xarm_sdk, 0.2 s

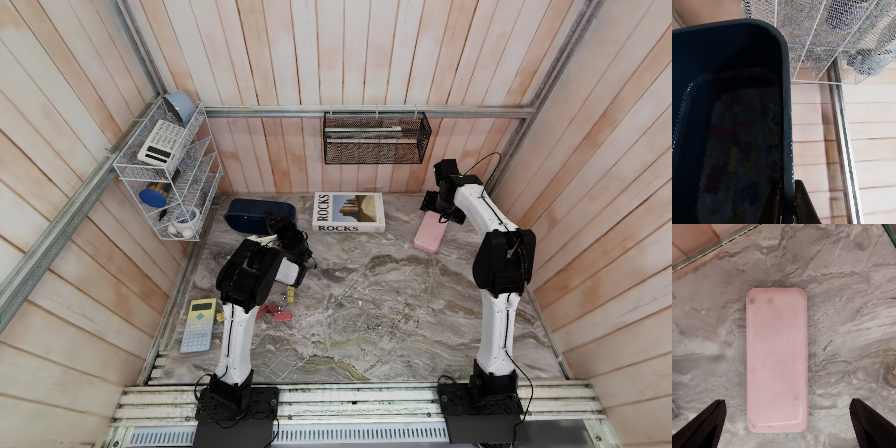R 531 -312 132, 39 -23 -89, -49 -87 1, 88. L 495 265 175, 77 62 12, -12 -4 99, 6. Camera -122 61 883, 63 -1 -78, -2 -100 0
right.set_servo_cartesian([531.1, -312.3, 132.3, 179.3, -27.1, -29.3])
right.set_gripper_position(844)
left.set_servo_cartesian([495.5, 265.2, 175.3, 83.2, 2.1, 128.6])
left.set_gripper_position(57)

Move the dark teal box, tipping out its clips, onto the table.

right.set_servo_cartesian([531.0, -312.3, 132.4, 179.3, -27.1, -29.3])
right.set_gripper_position(847)
left.set_servo_cartesian([485.5, 222.2, 224.7, 83.9, -14.0, 120.2])
left.set_gripper_position(0)
